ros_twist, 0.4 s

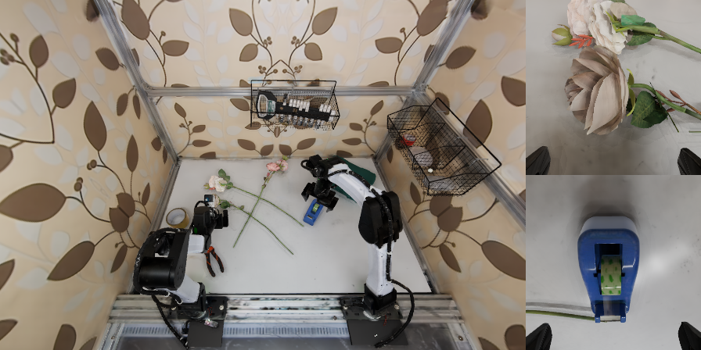R 375 -160 99, -1 0 -100, -56 -83 1, 93. L 364 288 52, 82 -4 -57, -3 -100 3, 93. Camera -126 65 905, 64 1 -77, 0 -100 -1

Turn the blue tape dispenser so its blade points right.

right_twist: {linear: {x: 0.037, y: -0.010, z: -0.087}, angular: {x: 0.00, y: 0.00, z: 0.02}}
right_gripper: {position: 0.081}
left_twist: {linear: {x: 0.000, y: 0.000, z: 0.000}, angular: {x: 0.00, y: 0.00, z: 0.00}}
left_gripper: {position: 0.093}
